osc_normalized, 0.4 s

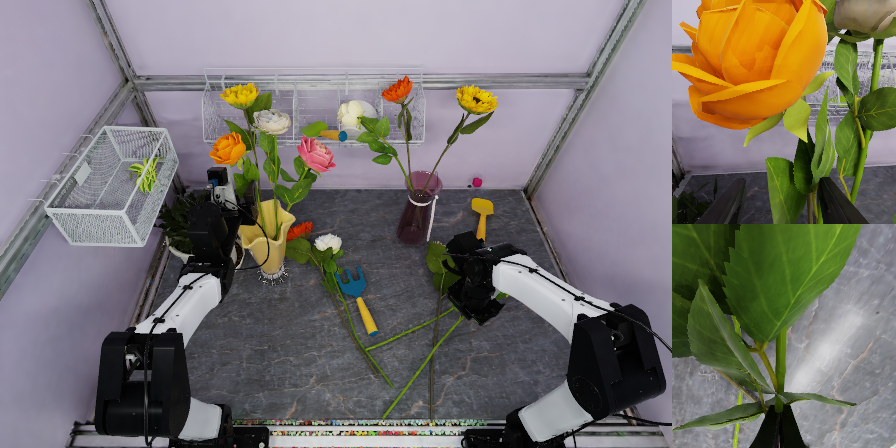R 267 -244 75, 8 -12 -99, -82 -57 0, 3. L 464 281 302, 100 -9 2, -9 -100 3, 48. Camera -139 64 889, 64 0 -77, 0 -100 0

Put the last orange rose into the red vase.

[0.022, 0.005, 0.296, -0.147, -0.142, 0.048, 1.00, -0.213, 0.074, -0.003, 0.000, 0.002, -0.001, -0.08]
